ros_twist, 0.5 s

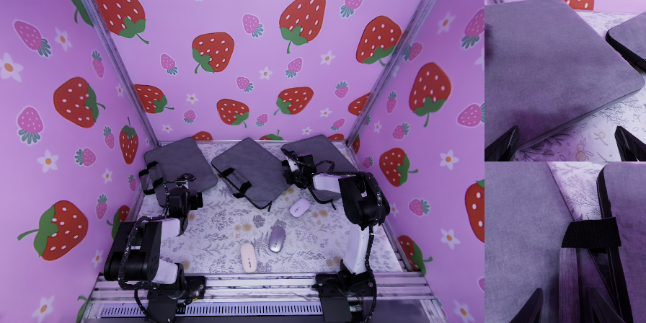R 487 -173 47, 66 23 -71, 33 -94 0, 46. L 359 310 67, 84 6 -55, 8 -100 2, 94. Camera -123 63 879, 64 0 -77, -1 -100 -1

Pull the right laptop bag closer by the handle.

right_twist: {linear: {x: 0.000, y: 0.001, z: 0.008}, angular: {x: 0.00, y: -0.01, z: 0.00}}
right_gripper: {position: 0.032}
left_twist: {linear: {x: 0.000, y: 0.000, z: 0.000}, angular: {x: 0.00, y: 0.00, z: 0.00}}
left_gripper: {position: 0.094}
